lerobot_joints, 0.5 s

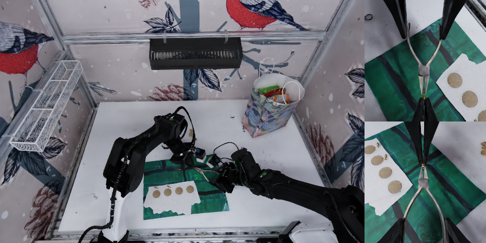R joints 36 77 34 -4 -16 -17, 248 -68 78, 36 61 -71, 86 -52 -1, 55. L joints -27 121 95 -65 38 92, 302 24 80, -31 -52 -80, -87 50 1, 4. Camera -123 64 886, 64 0 -77, -2 -100 -1
{"right_j1.pos": 35.6, "right_j2.pos": 77.1, "right_j3.pos": 33.7, "right_j4.pos": -3.7, "right_j5.pos": -15.6, "right_j6.pos": -16.9, "right_grip.pos": 60, "left_j1.pos": -27.4, "left_j2.pos": 121.1, "left_j3.pos": 95.0, "left_j4.pos": -64.9, "left_j5.pos": 38.3, "left_j6.pos": 91.8, "left_grip.pos": 4}

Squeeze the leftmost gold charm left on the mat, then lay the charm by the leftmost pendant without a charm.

{"right_j1.pos": 35.7, "right_j2.pos": 77.5, "right_j3.pos": 33.4, "right_j4.pos": -2.4, "right_j5.pos": -15.6, "right_j6.pos": -16.7, "right_grip.pos": 58, "left_j1.pos": -27.2, "left_j2.pos": 121.8, "left_j3.pos": 95.0, "left_j4.pos": -64.3, "left_j5.pos": 38.7, "left_j6.pos": 91.9, "left_grip.pos": 1}
